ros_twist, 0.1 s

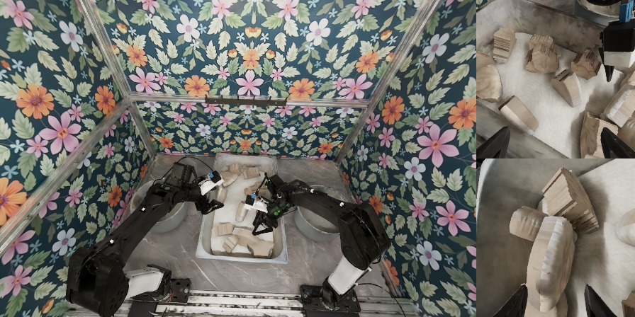R 203 -34 132, -36 63 -69, 85 -9 -52, 53. L 286 126 217, 33 -71 -63, -90 -43 2, 85. Camera -118 34 865, 69 2 -72, 4 -100 1

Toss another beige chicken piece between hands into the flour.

right_twist: {linear: {x: 0.009, y: -0.008, z: 0.074}, angular: {x: -0.14, y: -0.21, z: -0.65}}
right_gripper: {position: 0.054}
left_twist: {linear: {x: 0.006, y: 0.008, z: -0.004}, angular: {x: 0.04, y: -0.08, z: 0.05}}
left_gripper: {position: 0.086}
